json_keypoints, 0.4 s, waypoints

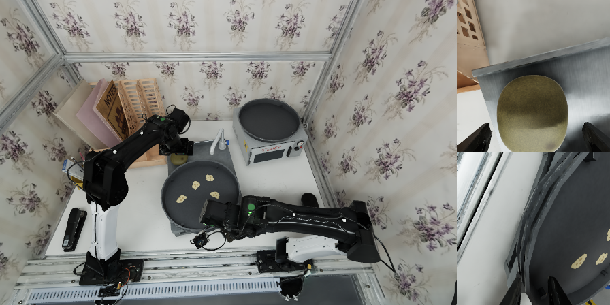R 104 -82 157, 37 23 -90, 76 47 44, 24. L 426 90 121, 28 -2 -96, -6 -100 1, 87. Camera -151 -71 844, 62 -6 -78, -7 -100 2
{"right": {"points": [59.2, -109.7, 264.9, 87.4, -91.9, 147.5, 120.9, -71.3, 166.9]}, "left": {"points": [392.4, 92.7, 236.1, 423.1, 36.8, 121.3, 429.3, 143.3, 120.6]}}

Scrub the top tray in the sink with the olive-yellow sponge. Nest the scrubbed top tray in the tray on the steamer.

{"right": {"points": [61.6, -108.0, 254.0, 86.8, -93.1, 135.5, 121.1, -71.4, 153.9]}, "left": {"points": [396.5, 94.2, 223.1, 425.9, 38.5, 107.7, 432.2, 145.7, 107.5]}}
